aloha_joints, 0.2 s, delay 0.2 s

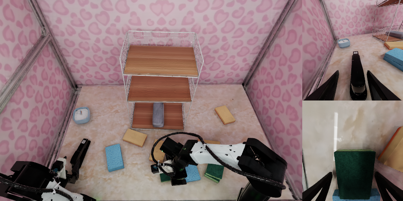R joints 55 98 53 -36 -8 -43, 162 -36 18, -3 20 -98, 99 15 0, 93. L joints 75 102 9 38 81 60, 208 435 55, 98 -16 -12, -18 -98 -8, 65. Camera -111 55 885, 64 0 -77, 0 -100 -1
[1.310, 1.789, 0.150, 0.657, 1.420, 1.049, 0.68, 0.952, 1.714, 0.929, -0.627, -0.133, -0.755, 0.99]

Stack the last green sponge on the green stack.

[1.321, 1.854, 0.117, 0.750, 1.447, 0.976, 0.69, 0.952, 1.714, 0.929, -0.627, -0.133, -0.755, 1.00]
